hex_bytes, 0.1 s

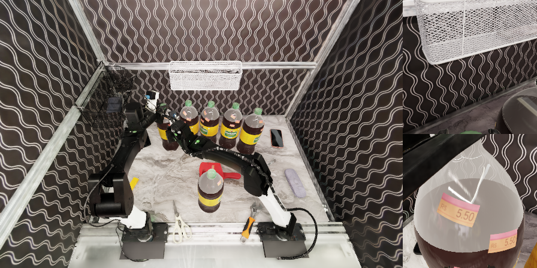R -154 636 556, -51 32 80, 85 8 51, 27. L -183 548 612, 45 14 88, 89 0 -46, 31. Camera 884, 0 78 62, 100 0 0

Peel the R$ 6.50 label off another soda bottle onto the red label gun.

8007FC7FD800800800CEA800800800800800800B82
